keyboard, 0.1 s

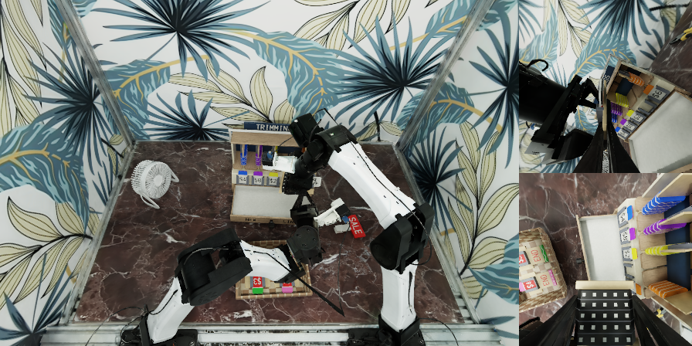R 105 673 505, -30 93 22, 21 -16 97, 66. L 141 668 458, 0 -8 100, 37 93 7, 4. Camera 879, 2 78 62, 100 -2 0

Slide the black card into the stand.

R> x8 L> a2 r1 q1 l1 x4
